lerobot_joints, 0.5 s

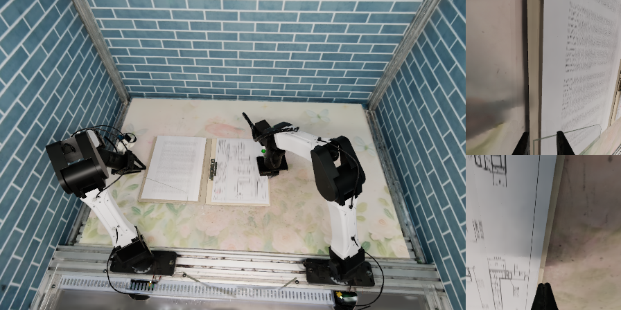R joints 32 120 87 -58 0 22, 328 -100 33, -1 -1 -100, 16 -99 1, 0. L joints 32 117 74 -56 36 29, 333 393 41, 22 -56 -80, 4 -81 58, 25. Camera -181 3 906, 56 4 -82, 5 -100 -1
{"right_j1.pos": 32.0, "right_j2.pos": 120.2, "right_j3.pos": 86.9, "right_j4.pos": -57.6, "right_j5.pos": 0.2, "right_j6.pos": 22.4, "right_grip.pos": 0, "left_j1.pos": 32.1, "left_j2.pos": 116.6, "left_j3.pos": 74.5, "left_j4.pos": -56.1, "left_j5.pos": 36.5, "left_j6.pos": 28.5, "left_grip.pos": 28}

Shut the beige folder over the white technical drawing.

{"right_j1.pos": 32.0, "right_j2.pos": 120.2, "right_j3.pos": 86.9, "right_j4.pos": -57.6, "right_j5.pos": 0.2, "right_j6.pos": 22.4, "right_grip.pos": 0, "left_j1.pos": 32.8, "left_j2.pos": 117.3, "left_j3.pos": 75.9, "left_j4.pos": -55.7, "left_j5.pos": 37.7, "left_j6.pos": 30.3, "left_grip.pos": 28}
